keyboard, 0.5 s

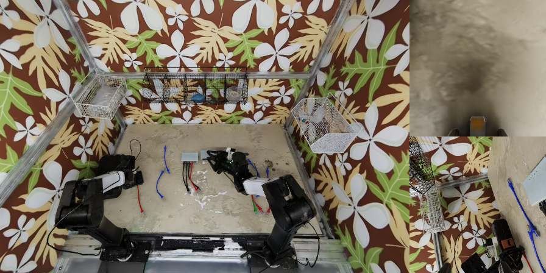R 9 714 489, -75 16 64, 0 97 -25, 42. L -388 871 432, -13 93 35, 94 0 34, 29. Camera 886, -1 76 65, 100 2 0

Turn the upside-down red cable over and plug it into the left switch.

L> r22 s1 x29
